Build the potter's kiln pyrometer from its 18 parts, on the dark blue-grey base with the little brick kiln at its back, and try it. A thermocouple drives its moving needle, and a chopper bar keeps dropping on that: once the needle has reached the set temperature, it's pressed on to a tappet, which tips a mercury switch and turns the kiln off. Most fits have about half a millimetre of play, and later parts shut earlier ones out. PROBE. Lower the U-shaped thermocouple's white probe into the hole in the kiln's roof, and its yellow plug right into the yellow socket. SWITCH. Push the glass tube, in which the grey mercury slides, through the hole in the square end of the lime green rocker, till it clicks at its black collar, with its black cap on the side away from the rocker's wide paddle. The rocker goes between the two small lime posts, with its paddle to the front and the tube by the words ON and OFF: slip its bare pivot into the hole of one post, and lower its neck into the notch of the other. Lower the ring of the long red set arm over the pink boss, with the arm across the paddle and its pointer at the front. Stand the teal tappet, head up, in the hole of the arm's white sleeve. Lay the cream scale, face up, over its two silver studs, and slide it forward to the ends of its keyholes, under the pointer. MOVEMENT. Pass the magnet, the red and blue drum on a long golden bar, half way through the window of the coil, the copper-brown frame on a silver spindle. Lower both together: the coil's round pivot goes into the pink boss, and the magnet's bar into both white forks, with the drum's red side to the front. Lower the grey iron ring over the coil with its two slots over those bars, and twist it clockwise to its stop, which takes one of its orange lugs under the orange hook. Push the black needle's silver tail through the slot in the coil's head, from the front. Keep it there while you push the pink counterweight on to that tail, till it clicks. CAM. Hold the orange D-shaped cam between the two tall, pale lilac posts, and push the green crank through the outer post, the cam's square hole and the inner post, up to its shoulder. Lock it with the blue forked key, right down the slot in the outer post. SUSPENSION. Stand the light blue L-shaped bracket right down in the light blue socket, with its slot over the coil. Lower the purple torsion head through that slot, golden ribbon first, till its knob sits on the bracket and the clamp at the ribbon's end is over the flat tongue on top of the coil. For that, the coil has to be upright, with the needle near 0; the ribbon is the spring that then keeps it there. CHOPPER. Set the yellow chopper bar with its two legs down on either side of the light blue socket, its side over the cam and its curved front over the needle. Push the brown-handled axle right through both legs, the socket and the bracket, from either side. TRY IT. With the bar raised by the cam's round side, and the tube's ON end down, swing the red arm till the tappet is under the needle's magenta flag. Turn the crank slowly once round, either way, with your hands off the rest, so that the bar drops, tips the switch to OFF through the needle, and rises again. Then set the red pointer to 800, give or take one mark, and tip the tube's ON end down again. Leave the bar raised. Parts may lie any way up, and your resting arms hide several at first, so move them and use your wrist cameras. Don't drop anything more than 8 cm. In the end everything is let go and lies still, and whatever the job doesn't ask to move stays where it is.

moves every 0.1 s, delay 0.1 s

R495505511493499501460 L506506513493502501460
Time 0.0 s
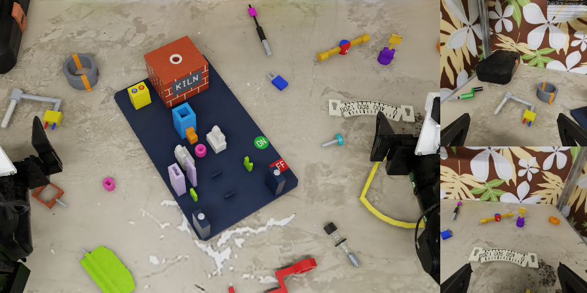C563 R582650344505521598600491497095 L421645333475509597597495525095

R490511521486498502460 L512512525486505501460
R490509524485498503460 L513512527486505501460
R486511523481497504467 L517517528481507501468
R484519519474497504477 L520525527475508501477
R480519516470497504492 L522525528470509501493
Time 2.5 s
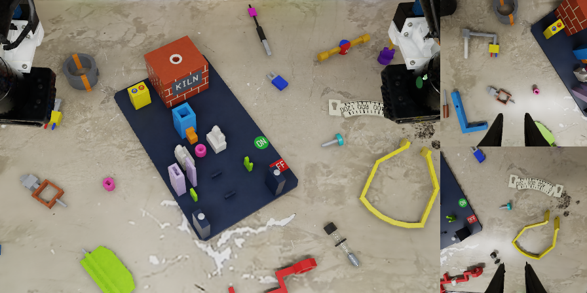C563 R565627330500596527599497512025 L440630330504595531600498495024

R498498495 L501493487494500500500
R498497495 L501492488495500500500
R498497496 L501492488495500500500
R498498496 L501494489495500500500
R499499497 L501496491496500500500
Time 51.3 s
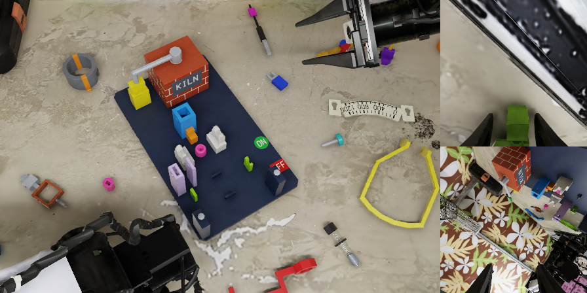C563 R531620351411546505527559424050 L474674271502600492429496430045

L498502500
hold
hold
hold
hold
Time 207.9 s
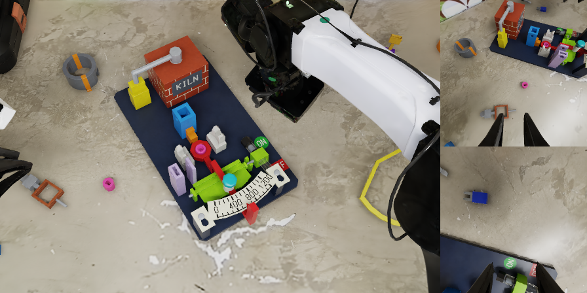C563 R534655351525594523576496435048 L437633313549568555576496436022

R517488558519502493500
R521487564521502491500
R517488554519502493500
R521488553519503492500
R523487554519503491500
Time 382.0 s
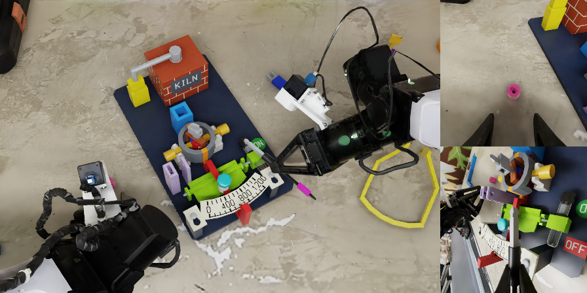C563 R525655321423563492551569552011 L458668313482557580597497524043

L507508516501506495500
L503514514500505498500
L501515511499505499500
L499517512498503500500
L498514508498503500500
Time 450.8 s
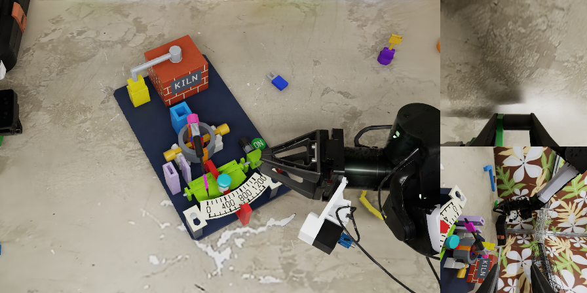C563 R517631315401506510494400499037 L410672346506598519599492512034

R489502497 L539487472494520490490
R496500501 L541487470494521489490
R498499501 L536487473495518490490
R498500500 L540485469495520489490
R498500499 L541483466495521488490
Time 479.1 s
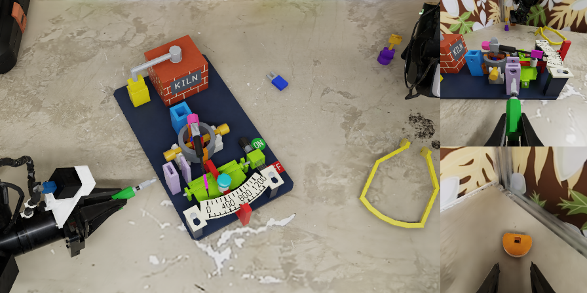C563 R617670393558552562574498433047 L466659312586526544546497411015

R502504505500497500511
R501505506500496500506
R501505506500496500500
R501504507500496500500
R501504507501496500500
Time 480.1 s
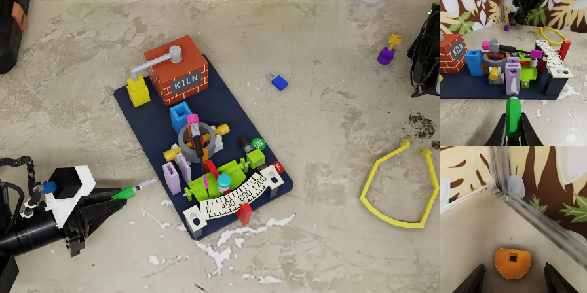C563 R623674397558551563574498433067 L466659312586526544546497411015

R501510507497497501500
R501509507497497501500
R501510506497497501500
R501507503499499501500
R501505502500500501500
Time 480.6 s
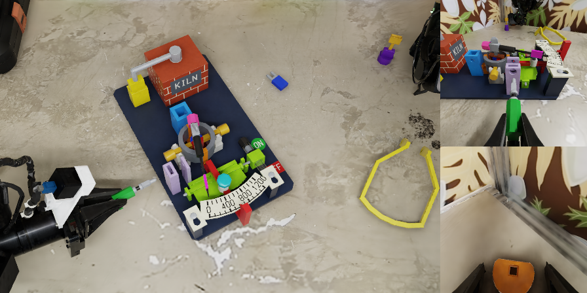C563 R625675399558551563574498433067 L466659312586526544546497411015

R500503502
R499502502
R499502501
R499503501
R499504500
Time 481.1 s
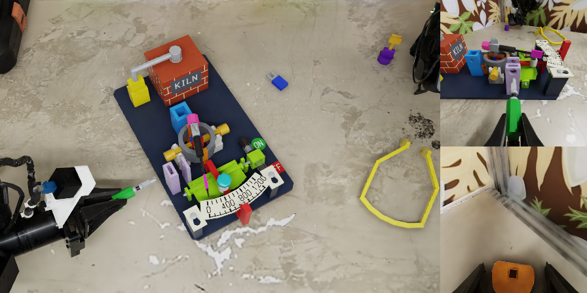C563 R625675400558551563574498433067 L466659312586526544546497411015

R499503500
R499503500
R499503501
R499503501
R499502501
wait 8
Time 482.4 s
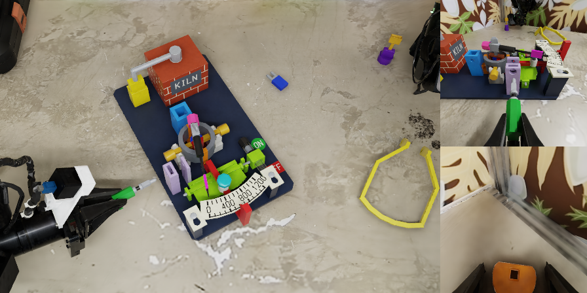C563 R625676400558551563574499433067 L466659312586526544546497411015

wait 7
R500502499500500500460
R500501499500500500460
R500501499500500500460
R500501499500500500460
R500501499500500500460
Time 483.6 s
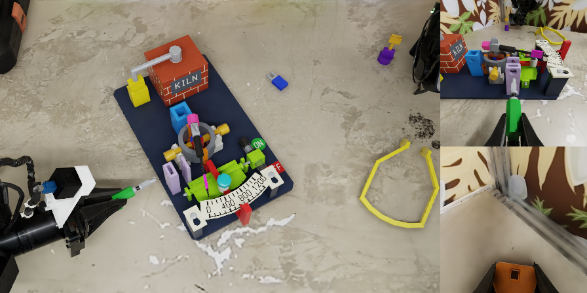C563 R625676400558551564574499433041 L466659312586526544546497411015

R500501499500500500460
hold
hold
hold
hold
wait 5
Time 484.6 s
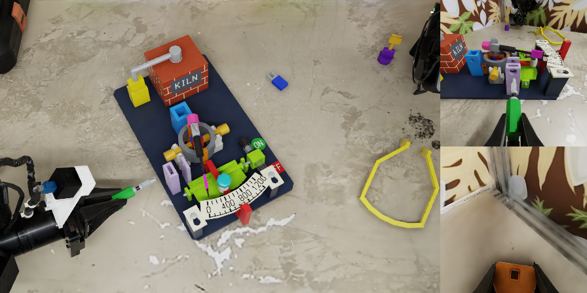C563 R625676400558551564574499433041 L466659312586526544546497411015

hold
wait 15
R493494491498501501490
R486487484497502502490
R474485476495502509490
R467482473494501514490
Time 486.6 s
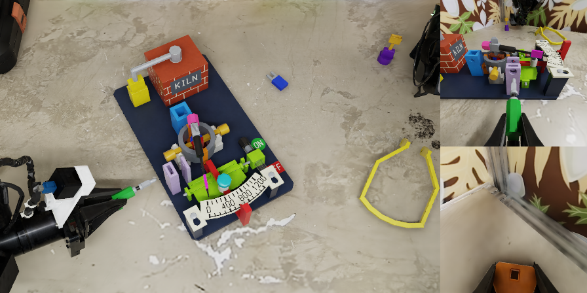C563 R624676397557553562574499432041 L466659312586526544546497411015

R466482479496500515490
R463483479496500517490
R462484479497501519490
R468484483498501517490
R466486480497502518490
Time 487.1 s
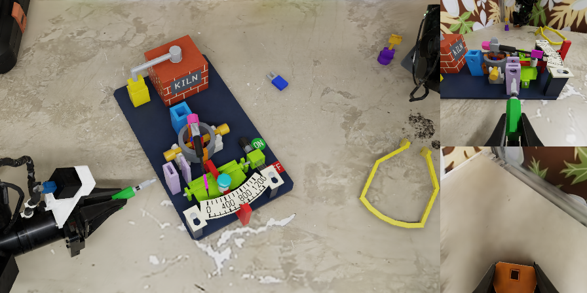C563 R613676386546570554572506431041 L466659312586526544546497411015

R465487477496503519490
R469487479497503516490
R467488475495504517490
R466488473494505518490
R470488475494505516490
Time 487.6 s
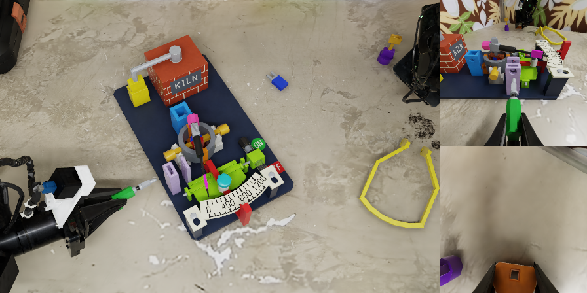C563 R604676377535581547568513427041 L466659312586526544546497411015

R467488473493505516490
R464488472493506517490
R467488475494505515490
R464485475493505516490
R461482476493506517490
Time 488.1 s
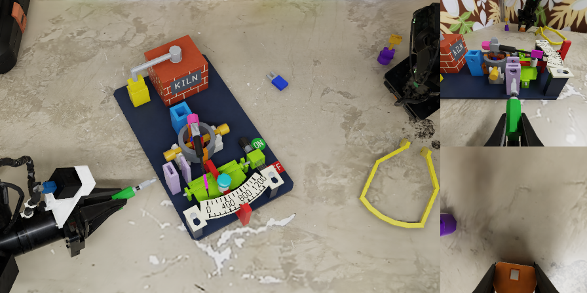C563 R593675366520592535559517421041 L466659312586526544546497411015

R467481482495505514490
R463479483494506514490
R461478484494506515490
R465477488496505513490
R461476489495505514490
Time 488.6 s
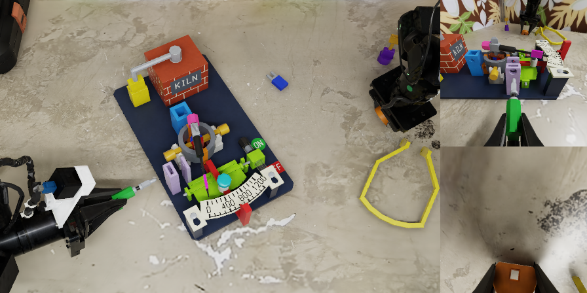C563 R580675355504598519549515414041 L466659312586526544546497411015

R458475491494506515490
R462474495496506513490
R459474498496505513490
R457477498494505513490
R459478500494505513490
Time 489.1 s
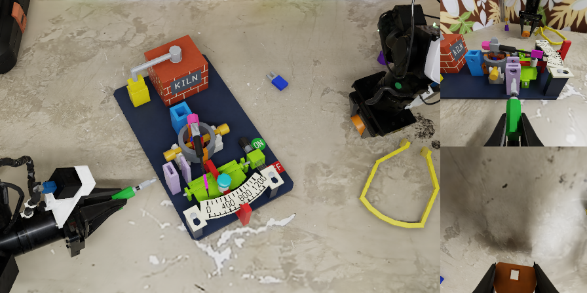C563 R566672348489599506540510409041 L466659312586526544546497411015

R456482499493505513490
R455485495490506513490
R458486495491505512490
R458487497492504511490
R463489498493504510490
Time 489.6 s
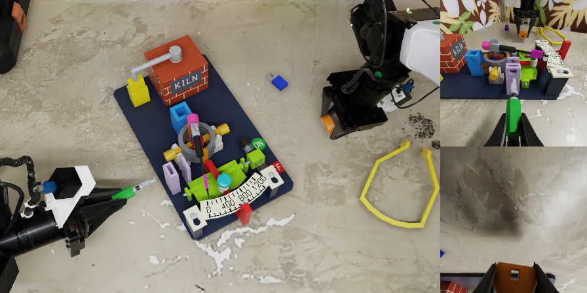C563 R551668345474597495534504406041 L466659312586526544546497411015

R466490500494504509490
R471491501495503507490
R481495503498501505490
R488498505
R494500506503499501490
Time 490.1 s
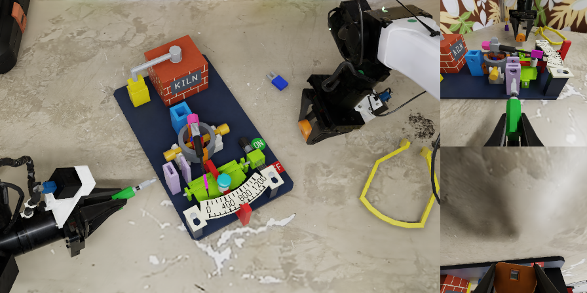C563 R541669343466593486530497405041 L466659312586526544546497411015

R496502507504499500490
R497504507504498500490
R497505507504498500490
R497506508504498499490
R497504508504498499490
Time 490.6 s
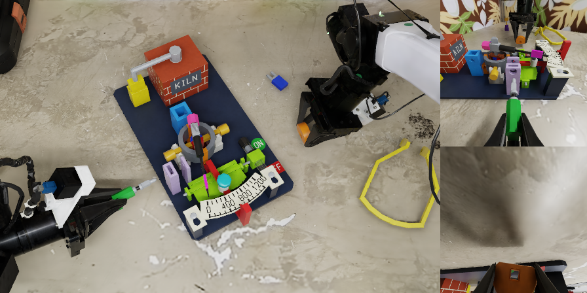C563 R541671343465593486530497405041 L466659312586526544546497411015

R498502508504498499490
R497499507504498499490
R498498507504498499490
R498498506504498499490
R498498506504498499490
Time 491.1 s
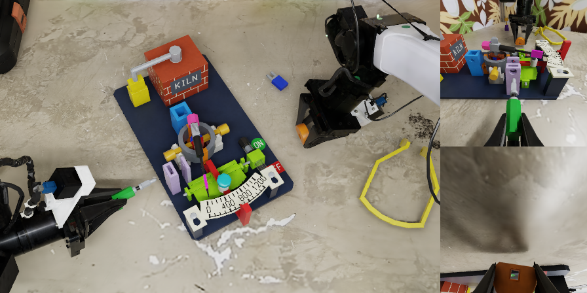C563 R541672343465593486530497405041 L466659312586526544546497411015

R498498506503498499490
R498498504503498500490
R499497504
R499497504
R500497503
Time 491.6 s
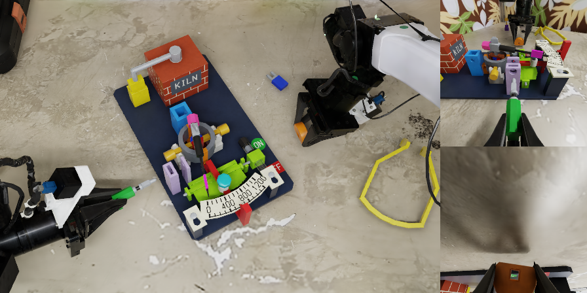C563 R540672344466593488531499405041 L466659312586526544546497411015

R500497502
R500497502
R500497502
R500497502
R500498502
R500498501
hold
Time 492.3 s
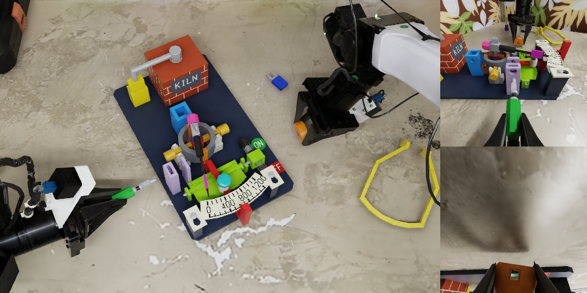C563 R540672345466593488532500405041 L466659312586526544546497411015

hold
R500501501
R499503502501501501490
R500505502501501502490
R500507501
R500510497499501502490
R499512493497501502490
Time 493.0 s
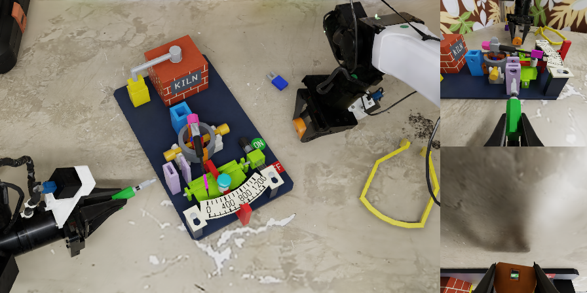C563 R540672346465593491532503405041 L466659312586526544546497411015

R499511491496501502490
R499509492496501502490
R499508493497501502490
R500508493496501501490
R500508493496501501490
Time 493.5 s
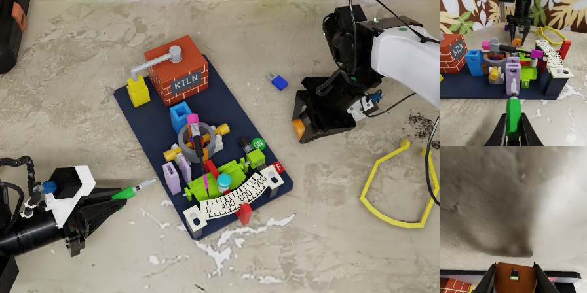C563 R540673346464593492532504405041 L466659312586526544546497411015

R500507493496501501490
R500507493496501501490
R500506494497501501490
R500504496
R500503498
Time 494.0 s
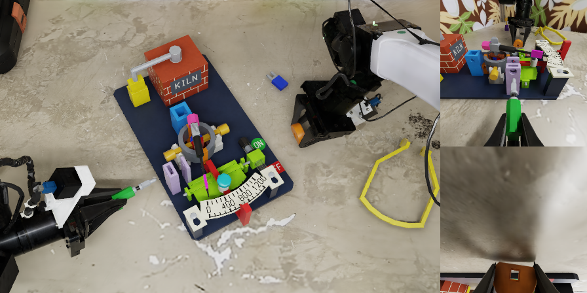C563 R539674345463592490532502405041 L466659312586526544546497411015

hold
hold
hold
R501501500500500499531
R501500499499500499531
R506486500501497498528
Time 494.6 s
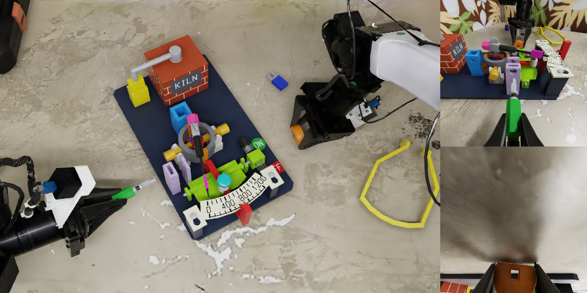C563 R539675344463592489531501405056 L466659312586526544546497411015

R511471501502494498500
R511465501507488496500
R510464502512482496500
R507470499514477494500
R504470499516474494500
